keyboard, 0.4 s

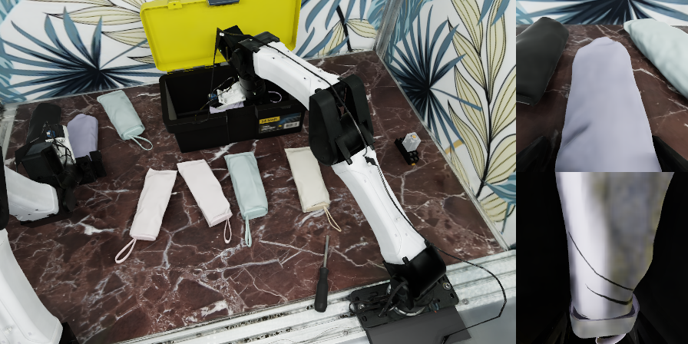R -6 667 668, 7 92 39, -21 -37 90, 60. L -451 707 511, -19 51 84, 97 -2 23, 93. Camera 722, 0 83 56, 100 0 0

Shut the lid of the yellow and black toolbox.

R> d2 r49 s16 q13 j2 x1 L> d13 r47 s51
